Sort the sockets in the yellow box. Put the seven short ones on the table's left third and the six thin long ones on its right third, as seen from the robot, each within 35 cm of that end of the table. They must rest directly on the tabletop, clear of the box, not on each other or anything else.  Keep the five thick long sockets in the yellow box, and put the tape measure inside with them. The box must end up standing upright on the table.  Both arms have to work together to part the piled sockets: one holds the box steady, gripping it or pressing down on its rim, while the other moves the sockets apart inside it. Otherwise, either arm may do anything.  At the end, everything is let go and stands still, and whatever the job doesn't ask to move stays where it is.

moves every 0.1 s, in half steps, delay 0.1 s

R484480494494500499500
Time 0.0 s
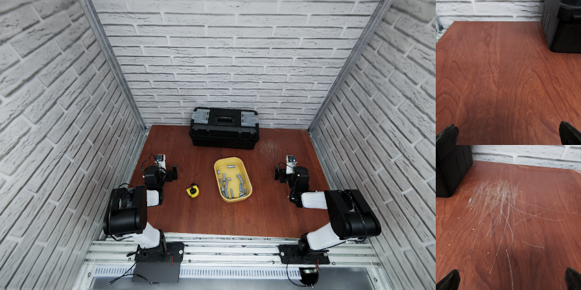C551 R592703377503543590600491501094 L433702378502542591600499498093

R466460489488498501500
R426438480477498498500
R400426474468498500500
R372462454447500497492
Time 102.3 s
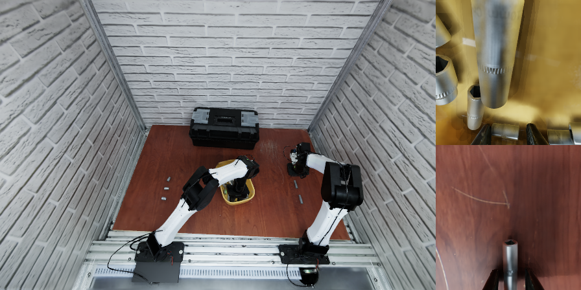C551 R609721377508597525600492498024 L523719335490595470597516516034

R502498503
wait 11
L499500498499500503482
L499500498499500503482
L499500498499500503490
L498498501498500501493
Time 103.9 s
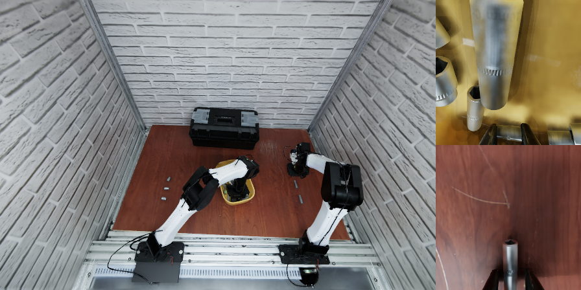C551 R609721377508597525600492498024 L523720335489595470598516516023

L498498501498500501493
L498498501498500501493
hold
hold
hold
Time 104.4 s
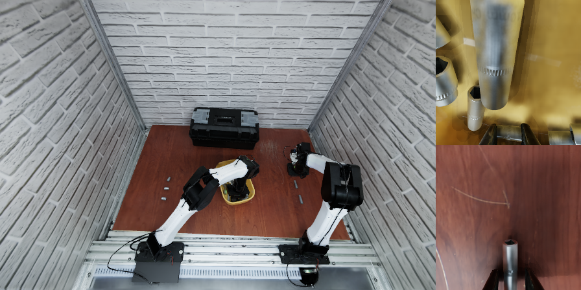C551 R609721377508597525600492498024 L523720335489595470597516515023

hold
hold
hold
R501478502 L501484502
R501458502 L502466503
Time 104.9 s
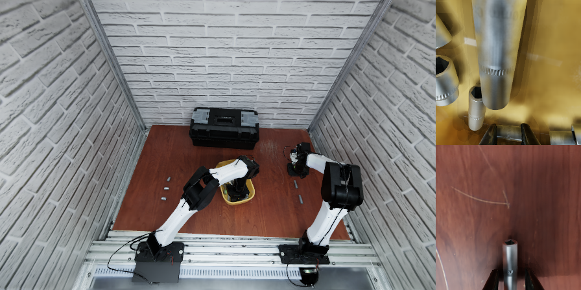C551 R609721377508597525600492498024 L523720334488595470597517515023

R500420500 L500432507503500498490
R499390498 L500402510504498495490
R481386486496500501500 L496382508508498490490
R463398470488500503500 L493366504512498485490
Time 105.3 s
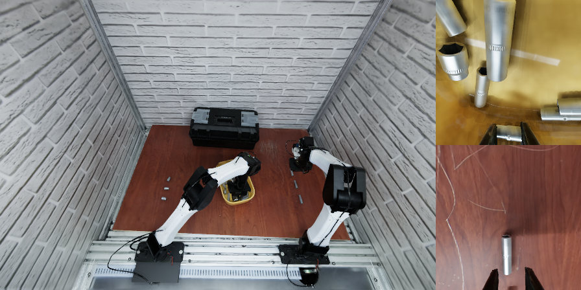C551 R609708380509595529600492497024 L524712336489595471598516515023

R429446444478502507518 L480368506514498481490
R401482429473502511518 L472368512515498480490
R373506417468506514510 L446398524512500485490
R358512412470508516500 L425432532508502494490
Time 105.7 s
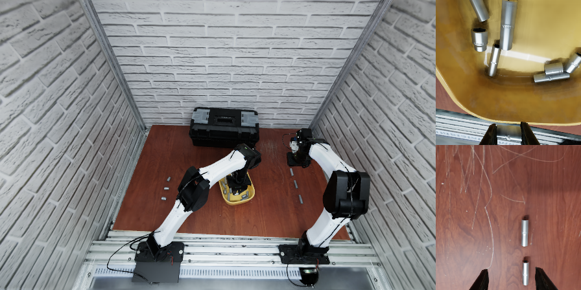C551 R598697377506597525600494500041 L523698337496597475598508516023

R344512405468512517500 L393462541504506502490
R335512399466514518500 L372474546502510506490
R327510395465516519500 L352472559503514505490
R323508395463518520500 L344466572507516503490
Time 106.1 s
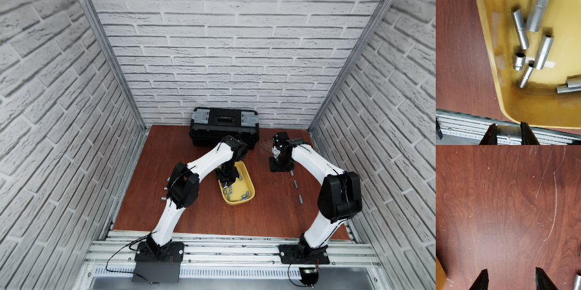C551 R568697364498599512600501502042 L505696347494597475598510516023

R325506401463520520500 L334464579509520503490
R327510409462520519500 L329466579509522503490
R341520412461520514500 L325468577511524505490
R352522414460518512500 L326468574511526505490
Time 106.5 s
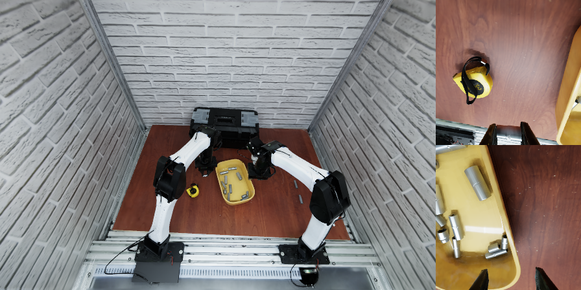C551 R539695352487599501599513499042 L479695363492597478599511512023

R374520424462518509500 L332470573513526505490
R390518434467516508500 L341470576516526506490
R424520448473514504500 L357496575509524506490
R448522455476512500500 L369526574500524507490
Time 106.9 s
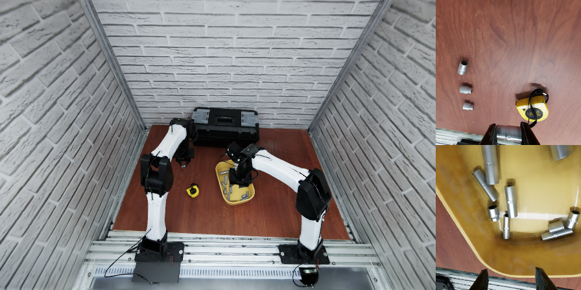C551 R520695344481598492598519494042 L455693373489598483599513507023

R476522468481510496500 L391564564490520507490
R491520480485508496500 L407586548483518504490
R500520483487504495500 L438586530482514502490
R502520484487502495500 L460580520486510500490
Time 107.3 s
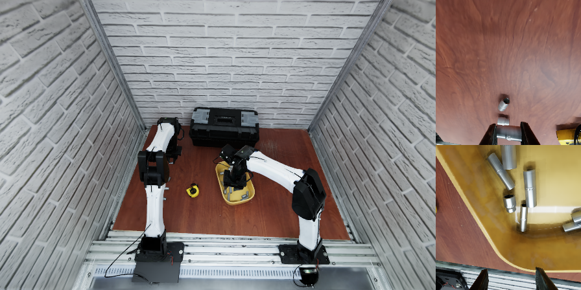C551 R515696341479597489597520490042 L437705383485596477599515499023

R502520484487502495500 L481556511493506500490
R502520484488502493500 L492540510497504499490
R503520486489500495500 L495526513
R503512491493500497500 L493524514507500500490
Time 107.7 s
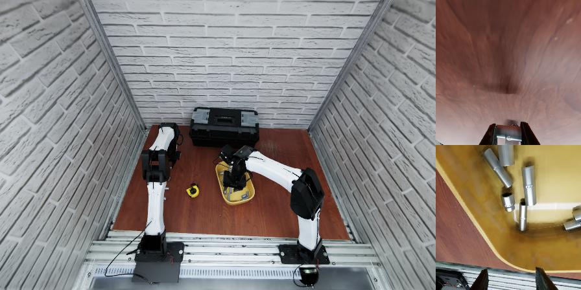C551 R515697340480597486598518488042 L434715383484594469599515494023

R502504492 L495524513507500500490
R502502496 L493524512507500500490
L493518512507498500490
L493516512507498500490
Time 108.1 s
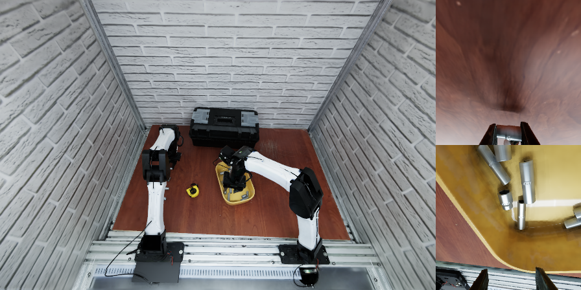C551 R515698339481597484598518487042 L434719383484594469599514494023

L493510512507498500490
L495508511506498501490
L494506509
L494504509
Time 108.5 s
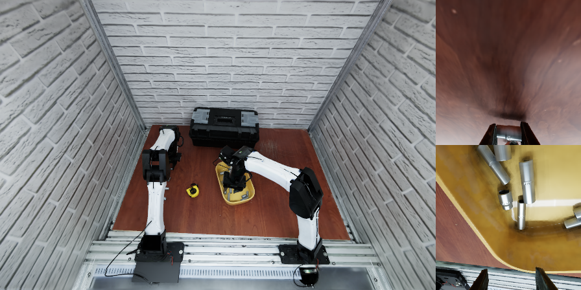C551 R515698339481597483598517487042 L434720384484594470599515494023

L494504509506498501490
L494502509507498500490
L496500508506498501490
L496498505
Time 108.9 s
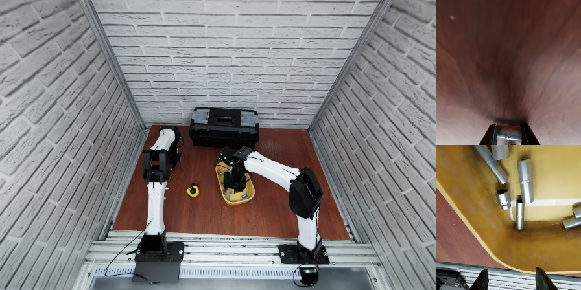C551 R516698339481597483598517487042 L434721384484594471599515494023

L496496505
L496496505
L496496505
L496496505
L496496505
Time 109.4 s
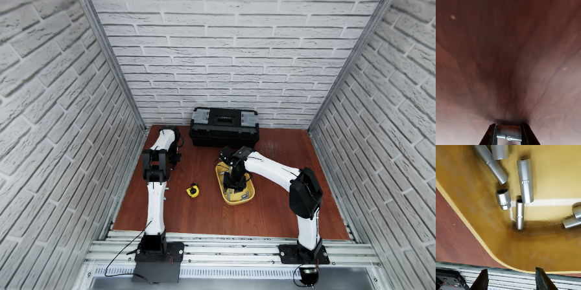C551 R516698339481597483598517487042 L434721384484594471599515494023

L499496506
L501496504
L501496504
L501496504
L502496503
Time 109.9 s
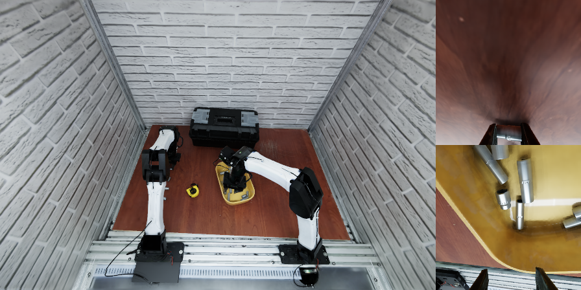C551 R516698339481597483598517487042 L433721384484594471599515494023

L502496503
L502496503
R497516499509500499479 L501498502502500499514
R498534497516498499479 L501498502502500499513
R496560498518498498489 L503498501502500499510
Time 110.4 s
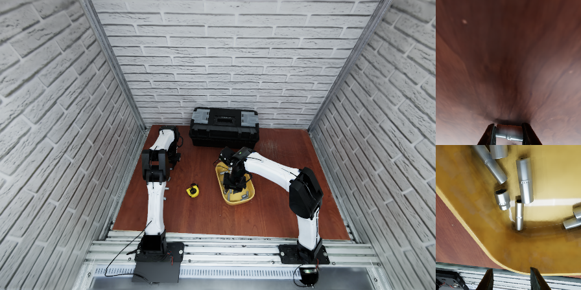C551 R516701338482597483598516488027 L433721385483595472599516494030

R491568508521500503500 L508500497
R487562523519502507500 L508498497
R485554527517502508500 L508500497
R483534528514502507500 L508498497
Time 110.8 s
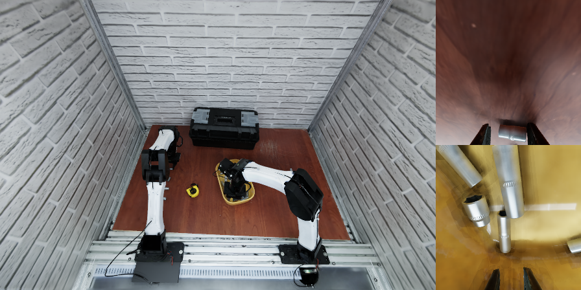C551 R518713335485598486599513490021 L433721385483595473599516495035

R485530525511502505500 L505498497
R490526517507502503500 L503498498
R495528511 L503498498
R498530508 L503498498
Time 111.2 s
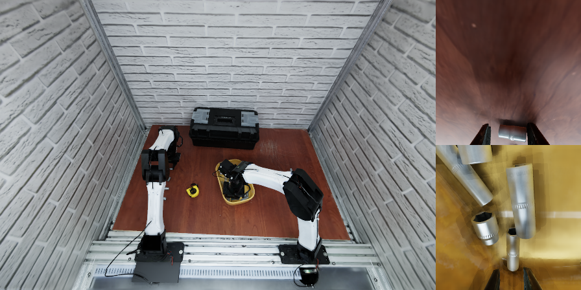C551 R516715337481598491598518490021 L433721385483595473599516495035

R500530507
R501528504
R502526503
R501524502
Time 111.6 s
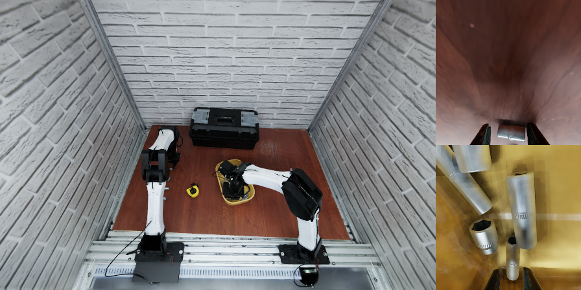C551 R516717338481598493598518491021 L433721385483595473599516495035

R501522502
R501520502
R503520501
R502520499
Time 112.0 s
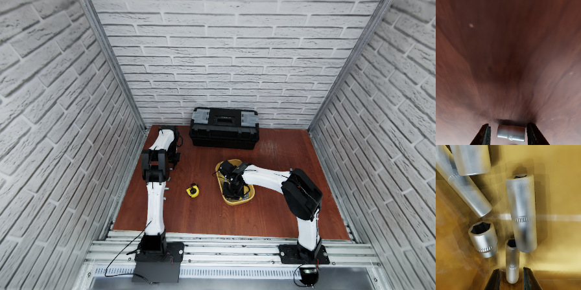C551 R515718338481598493598518491021 L433721385484595473599515495035

R502516499
R502510499
hold
hold
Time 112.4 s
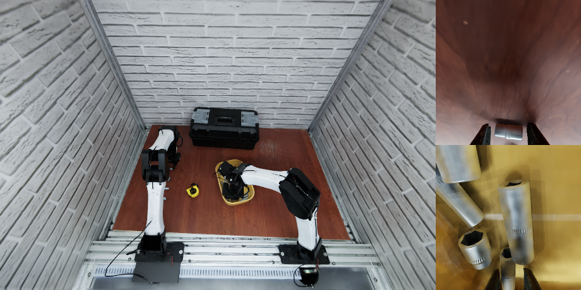C551 R516720338482598492598517490021 L434721385485595472599514495035

R500502500500500500486
R500502500500500500486
R500502500500500500493
hold
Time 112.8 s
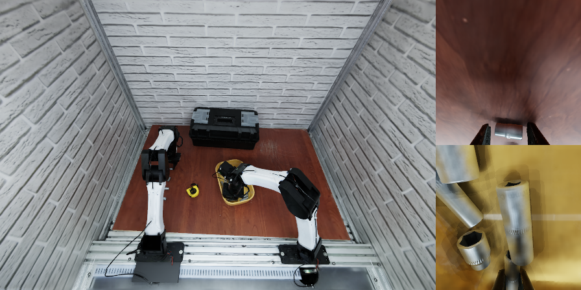C551 R516720338483598492598517490011 L434720385485595472599514495035

hold
hold
R500500500500500500504
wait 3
R500484500 L500482500
R500468500 L500464500
R500434500 L511430495505508497500
R498398501 L523404487509516492500
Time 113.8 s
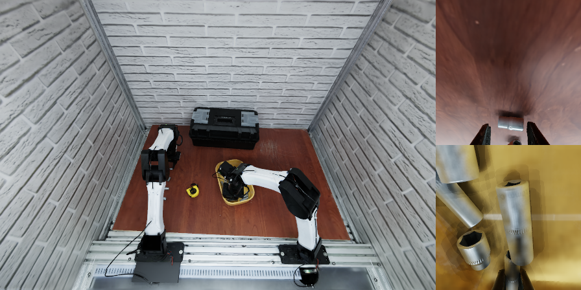C551 R516719338483598492598516490011 L433717386484595474599515495035

R501366504 L549390472508534483500
R508348502502500503490 L573388465506548474500
R544356497 L606428453497566463507
R576372492501498502504 L623470443487578456507
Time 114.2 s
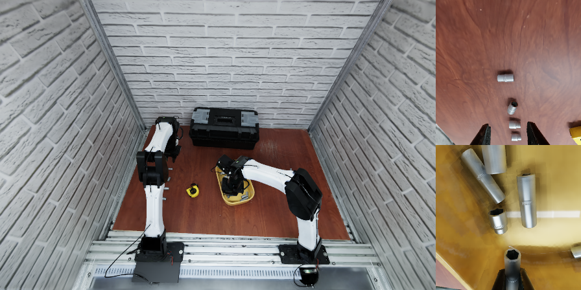C551 R515706339483598492598516490011 L439699384486598484598511482037

R623410489 L640504432478592450500
R650438490500494500500 L652514431476602444500
R674462486500490500500 L664510432481610436500
R680470487501486502500 L674502428485614431500
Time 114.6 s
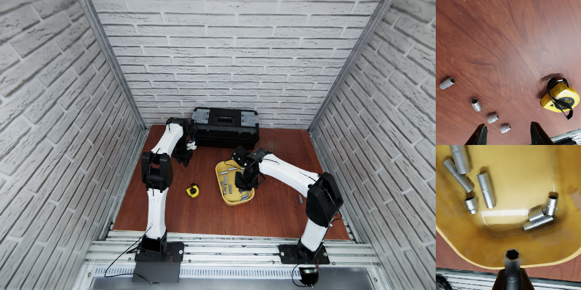C551 R536696339484598491598515487011 L462698374500597477576485437042

R680470492505482504500 L679498422490618427500
R680470492506480506500 L681496418493618422500
R671490488506476506500 L681494421504616420500
R663510484505474504500 L680494427512612414500
